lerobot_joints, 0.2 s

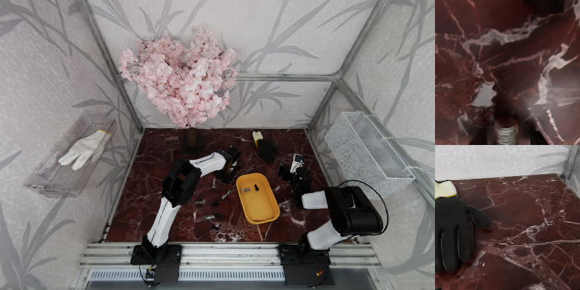R joints 2 91 20 52 11 2, 385 -326 103, 93 -17 -34, -17 -99 2, 92. L joints -40 128 95 -48 -1 -9, 350 12 17, 12 -8 -99, -52 -85 0, 30. Camera -115 61 880, 63 -1 -77, 0 -100 1
{"right_j1.pos": 1.8, "right_j2.pos": 91.0, "right_j3.pos": 19.5, "right_j4.pos": 51.7, "right_j5.pos": 10.8, "right_j6.pos": 2.4, "right_grip.pos": 100, "left_j1.pos": -39.7, "left_j2.pos": 128.1, "left_j3.pos": 94.9, "left_j4.pos": -48.3, "left_j5.pos": -1.1, "left_j6.pos": -8.8, "left_grip.pos": 33}

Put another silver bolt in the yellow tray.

{"right_j1.pos": 1.8, "right_j2.pos": 91.0, "right_j3.pos": 19.5, "right_j4.pos": 51.7, "right_j5.pos": 10.8, "right_j6.pos": 2.4, "right_grip.pos": 100, "left_j1.pos": -39.7, "left_j2.pos": 128.1, "left_j3.pos": 94.9, "left_j4.pos": -48.3, "left_j5.pos": -1.1, "left_j6.pos": -8.8, "left_grip.pos": 0}
